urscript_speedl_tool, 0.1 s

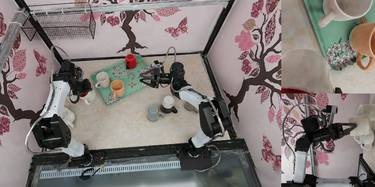R -2 675 477, -100 1 5, 1 100 -2, 44. L -317 777 470, 23 91 34, 93 -30 18, 8. Camera 956, -2 87 49, 100 2 0

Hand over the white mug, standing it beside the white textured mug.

speedl(in_tool([-0.006, -0.001, 0.001, 0.01, -0.03, -0.01]), a=5) # right
rq_move(133) # right
speedl(in_tool([-0.042, -0.073, 0.109, 0.47, -0.18, 0.15]), a=5) # left
rq_move(254) # left
